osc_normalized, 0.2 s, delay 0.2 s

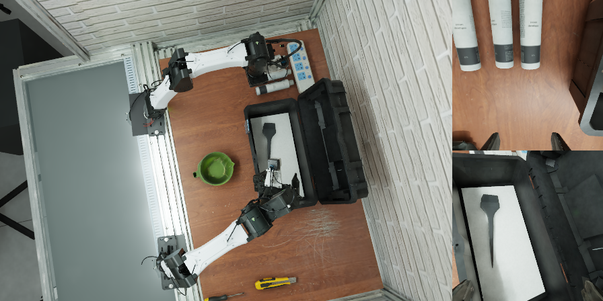R 439 -28 251, 43 59 -68, 90 -26 34, 94. L 410 345 169, 5 1 -100, 13 -99 0, 46. Camera 260 -65 1332, 1 13 -99, 99 -12 -1

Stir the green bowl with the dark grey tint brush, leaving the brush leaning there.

[-0.001, 0.028, -0.059, -0.005, 0.062, 0.039, -0.15, 0.000, 0.000, 0.000, 0.000, 0.000, 0.000, 0.03]
